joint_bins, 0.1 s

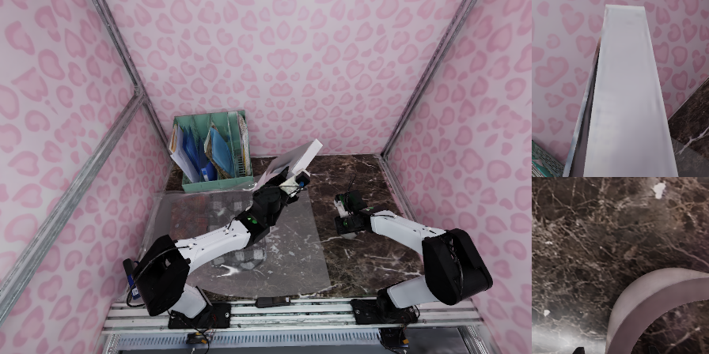R joints 17 84 44 -28 4 6, 299 -226 44, 37 5 -93, 18 -98 2, 35. L joints -48 86 56 29 -22 36, 359 -7 310, 89 -45 -2, -37 -72 -59, 39. Camera -123 79 873, 64 0 -77, -2 -100 -1

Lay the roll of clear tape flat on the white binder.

128 128 128 129 128 129 0 128 128 128 128 128 128 0
